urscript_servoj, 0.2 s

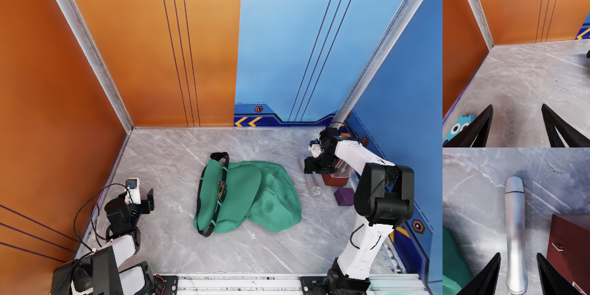R joints -7 117 88 -51 -2 -7, 427 -350 53, 20 1 -98, 1 -100 -1, 57. L joints 22 71 8 39 16 12, 310 381 84, 93 8 -37, 5 -100 -8, 76. Camera -60 57 793, 65 1 -76, 0 -100 0
servoj([-0.1216, 2.0419, 1.5414, -0.8855, -0.0356, -0.1170]) # right
rq_move(96) # right
servoj([0.3909, 1.2365, 0.1420, 0.6883, 0.2851, 0.2009]) # left
rq_move(45) # left

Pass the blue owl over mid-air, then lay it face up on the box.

servoj([-0.1365, 1.9137, 1.4808, -0.8684, -0.0904, -0.2182]) # right
rq_move(91) # right
servoj([0.6043, 1.0964, 0.1073, 0.4981, 0.4772, 0.3227]) # left
rq_move(46) # left
